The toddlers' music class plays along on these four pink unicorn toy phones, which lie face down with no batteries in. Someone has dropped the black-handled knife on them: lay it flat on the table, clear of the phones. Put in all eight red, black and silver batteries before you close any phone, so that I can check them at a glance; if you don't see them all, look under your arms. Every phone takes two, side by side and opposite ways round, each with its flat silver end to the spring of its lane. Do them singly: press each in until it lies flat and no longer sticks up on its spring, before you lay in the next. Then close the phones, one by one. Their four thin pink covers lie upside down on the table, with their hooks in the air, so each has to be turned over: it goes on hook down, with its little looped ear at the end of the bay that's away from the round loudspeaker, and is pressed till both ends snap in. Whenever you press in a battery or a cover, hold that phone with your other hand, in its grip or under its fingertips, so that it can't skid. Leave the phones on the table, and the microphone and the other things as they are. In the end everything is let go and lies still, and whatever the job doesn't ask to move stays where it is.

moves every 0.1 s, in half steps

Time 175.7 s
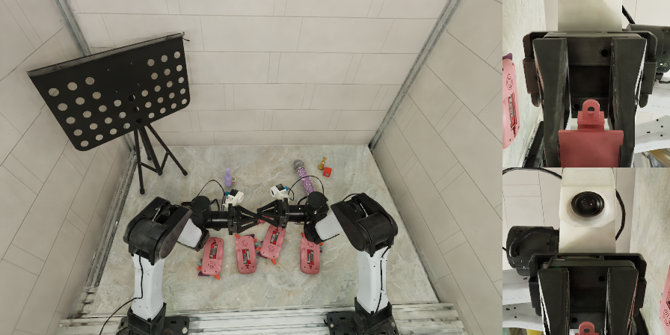C551 R513690359400503499503600499025 L514690353600501502501400503023

R501500497500500500515
R501500497500500500511
L499496498
L499494498
L500494500
R522502497 L487494499504498499490
R544502497497502499500 L473494497
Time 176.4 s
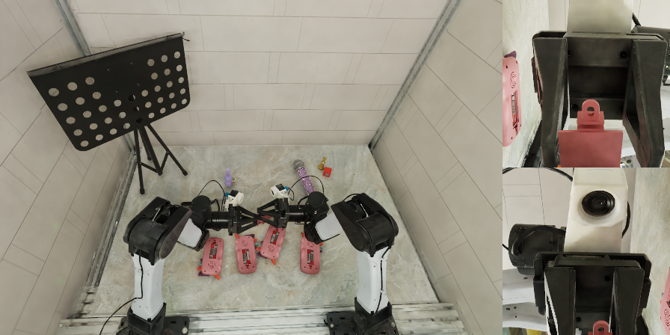C551 R513689359400503499503600499037 L513691353600502502502400505023

R544504487491508497500 L464496493502492503490
R535504483485514496500 L458498488502486506490
R503506469475520493463 L460500484499480513490
R479514466468526488463 L463508485495474518490
R458524461460534484484 L462516487491470526490
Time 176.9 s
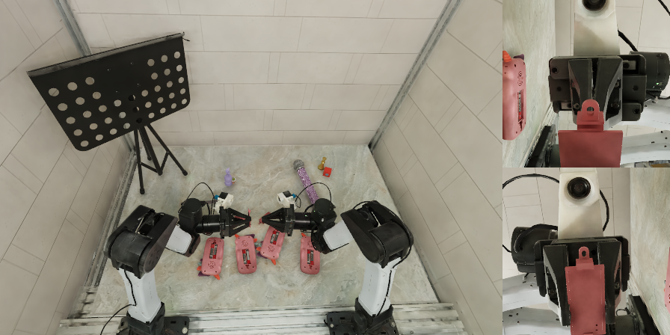C551 R517688353400505506505600492000 L507689351599506511505400505023

R449530465456538479500 L460524488487468531490
R448538470456544472500 L459534490486468536490
R451544475457546466500 L457542486483468543490
R455552477460546460500 L455550485481472550490
R460562477464546455500 L453556481479476554490
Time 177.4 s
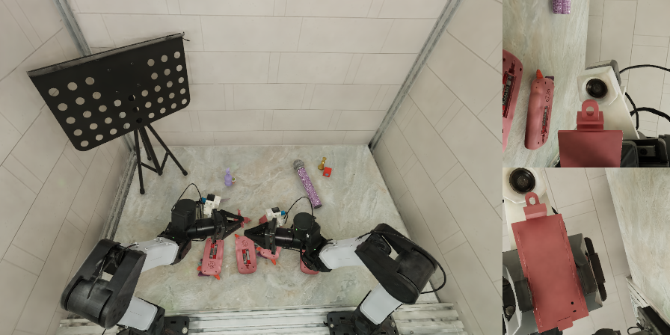C551 R502688339405522520516595472000 L499687349591526531524403510023

R461566478469546451500 L451560478478480556490
R460558481478546450500 L452556477478484559490
R461550483488546450500 L455550473479492561490
R463548482495546450500 L453546471480496562490
R469550483502546450500 L451546468479502565490
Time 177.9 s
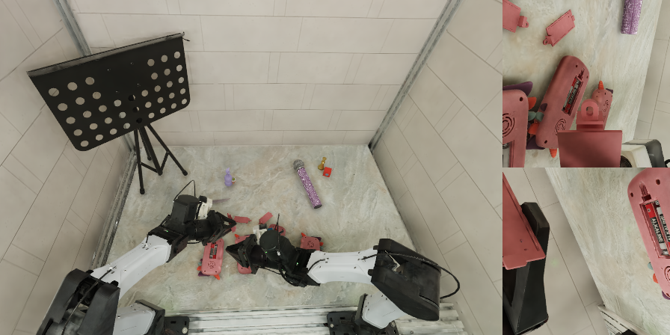C551 R489692329416545531532587462000 L493690347577553536549415520023

R471554486508546451500 L448546463478504566490
R481574496510544454500 L447544459477510569490
R488586504512540458500 L444540458477514569490
R500592517511534466500 L443542457476520570490
R501586523509526474500 L440544456474524571490
